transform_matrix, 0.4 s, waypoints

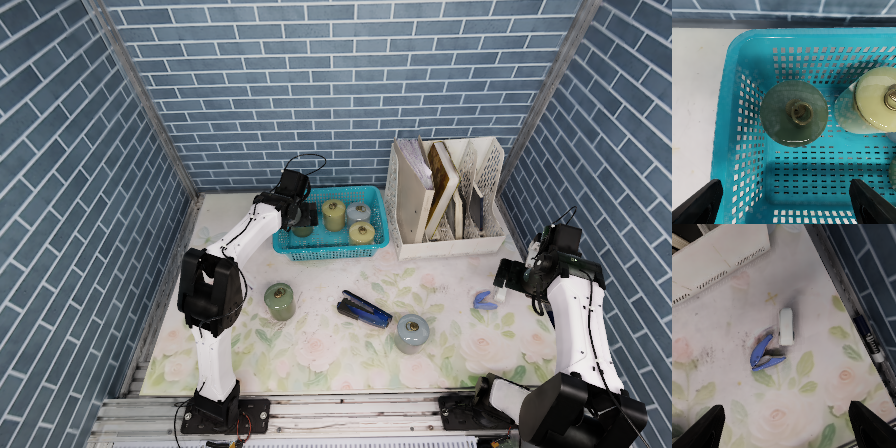R 244 -415 173, 37 -17 -91, -42 -91 0, 90. L 498 161 151, 59 2 -81, 5 -100 0, 89. Camera -125 29 883, 63 1 -78, -1 -100 -2
right matrix: 0.826 -0.424 0.372 0.244 -0.387 -0.905 -0.174 -0.415 0.411 0.000 -0.912 0.173; gripper: 0.090
left matrix: 0.810 0.045 0.585 0.498 0.039 -0.999 0.022 0.161 0.585 0.005 -0.811 0.151; gripper: 0.089

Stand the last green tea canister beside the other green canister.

right matrix: 0.826 -0.424 0.372 0.244 -0.387 -0.906 -0.174 -0.414 0.410 0.000 -0.912 0.173
left matrix: 0.766 0.150 0.625 0.558 0.113 -0.989 0.100 0.153 0.633 -0.006 -0.774 0.141; gripper: 0.090
